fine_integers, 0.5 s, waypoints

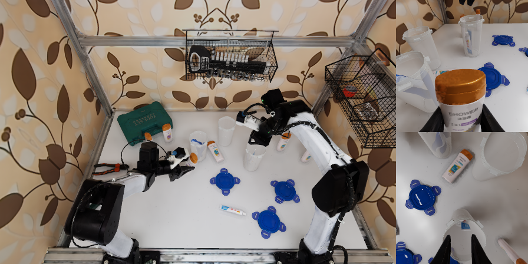R 398 -145 196, 23 33 -91, 88 -47 5, 25. L 331 103 125, 34 -88 -33, -94 -32 -11, 41. Camera -119 61 887, 63 1 -78, 0 -100 -1
39834,-14528,19604,-24970,-15144,-5632,2514,33097,10335,12467,17146,-13285,13205,4073

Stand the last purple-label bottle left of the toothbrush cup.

38196,-10692,20190,-26376,-11834,-8856,3520,39653,14649,15093,15534,-10974,15500,3546
